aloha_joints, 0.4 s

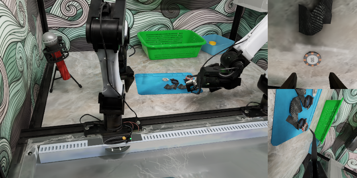R joints 87 85 34 -34 69 -23, 170 -103 95, 94 -1 -35, 34 29 89, 8. L joints -15 72 42 -60 0 -24, 171 257 54, -1 0 -100, 16 -99 0, 55. Camera -662 364 557, 84 -17 -51, -18 -98 2
[-0.263, 1.257, 0.725, -1.042, 0.002, -0.425, 0.59, 1.513, 1.484, 0.594, -0.597, 1.197, -0.395, 0.09]

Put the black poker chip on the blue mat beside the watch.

[-0.258, 1.305, 0.618, -0.887, 0.003, -0.427, 0.59, 1.513, 1.484, 0.594, -0.597, 1.197, -0.395, 0.00]
